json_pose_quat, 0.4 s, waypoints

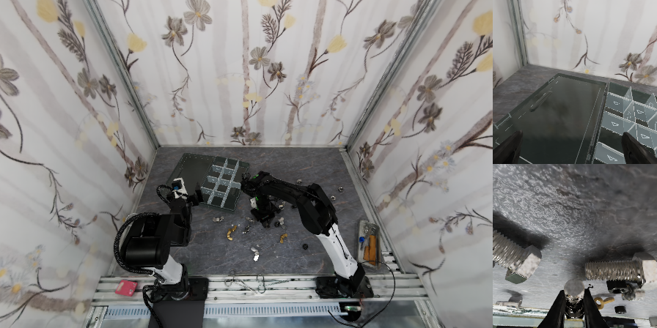R 247 -29 32, -32 -17 -93, 47 -88 0, 15. L 377 323 132, 98 10 -16, 12 -98 12, 93. Camera -125 80 907, 63 -2 -77, -1 -100 2
{"right": {"position": [0.247, -0.029, 0.032], "rotation": [0.044, 0.953, 0.239, -0.180], "gripper": 0.015}, "left": {"position": [0.377, 0.323, 0.132], "rotation": [0.008, 0.757, 0.086, 0.647], "gripper": 0.093}}

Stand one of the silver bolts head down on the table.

{"right": {"position": [0.295, -0.052, 0.098], "rotation": [0.006, 0.972, 0.234, -0.025], "gripper": 0.000}}
